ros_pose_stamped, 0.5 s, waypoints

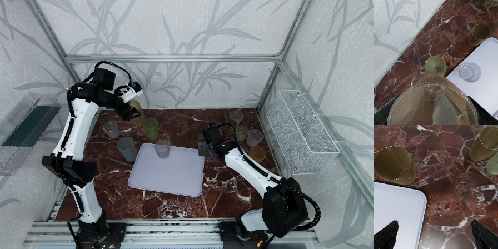R 341 -189 150, 60 -2 -80, 3 -100 4, 95. L 438 179 324, 46 -38 -80, -77 -62 -15, 82. Camera -118 -60 883, 64 -1 -77, -1 -100 0
right_pose: {position: {x: 0.3409, y: -0.1890, z: 0.1502}, orientation: {x: 0.948, y: 0.022, z: 0.317, w: 0.016}}
right_gripper: {position: 0.0946}
left_pose: {position: {x: 0.4381, y: 0.1786, z: 0.3238}, orientation: {x: 0.845, y: -0.430, z: 0.309, w: 0.069}}
left_gripper: {position: 0.0825}

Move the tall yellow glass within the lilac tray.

right_pose: {position: {x: 0.3131, y: -0.4021, z: 0.1368}, orientation: {x: 0.883, y: -0.264, z: 0.373, w: 0.110}}
right_gripper: {position: 0.0949}
left_pose: {position: {x: 0.4084, y: 0.1528, z: 0.1871}, orientation: {x: 0.820, y: -0.527, z: 0.195, w: 0.112}}
left_gripper: {position: 0.0758}
